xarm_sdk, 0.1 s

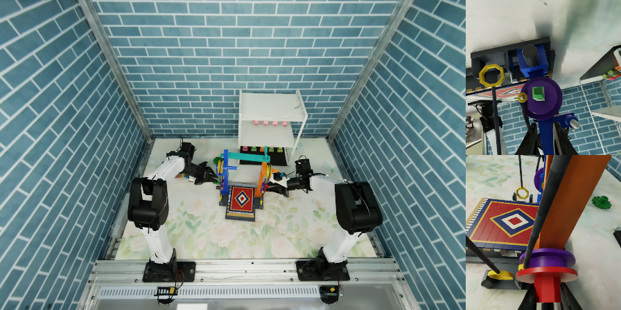R 337 -120 83, 12 88 -45, 99 -7 13, 24. L 362 132 120, 4 -75 -65, 97 -12 19, 18. Camera -122 58 892, 63 -1 -78, -1 -100 0
right.set_servo_cartesian([337.0, -120.3, 83.2, 164.1, -61.8, 100.2])
right.set_gripper_position(217)
left.set_servo_cartesian([361.5, 132.2, 119.7, 163.8, 47.0, 71.0])
left.set_gripper_position(165)

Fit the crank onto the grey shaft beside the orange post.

right.set_servo_cartesian([335.9, -123.2, 79.8, 170.8, -61.9, 93.3])
right.set_gripper_position(0)
left.set_servo_cartesian([354.9, 151.7, 126.3, 165.4, 44.7, 73.2])
left.set_gripper_position(157)
